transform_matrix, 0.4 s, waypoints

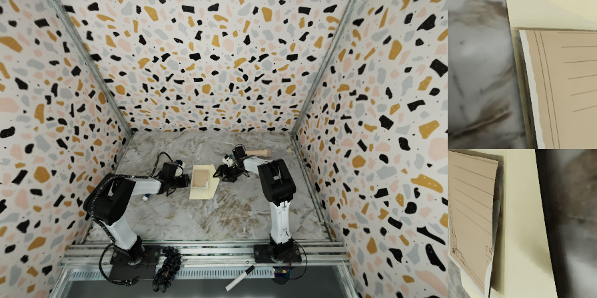R 365 -51 37, 0 74 -67, 6 -67 -74, 69. L 360 122 14, 48 -46 -75, -13 -88 46, 0. Camera -126 -61 883, 64 -2 -77, -1 -100 1
right matrix: 0.998 0.061 -0.003 0.365 0.043 -0.666 0.745 -0.051 0.044 -0.744 -0.667 0.037; gripper: 0.069
left matrix: 0.866 -0.130 0.482 0.360 0.123 -0.880 -0.458 0.122 0.484 0.456 -0.746 0.014; gripper: 0.000

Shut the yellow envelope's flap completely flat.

right matrix: 0.998 0.060 0.002 0.365 0.039 -0.681 0.732 -0.037 0.045 -0.730 -0.682 0.037; gripper: 0.070
left matrix: 0.865 -0.133 0.483 0.360 0.119 -0.883 -0.455 0.122 0.487 0.451 -0.748 0.014
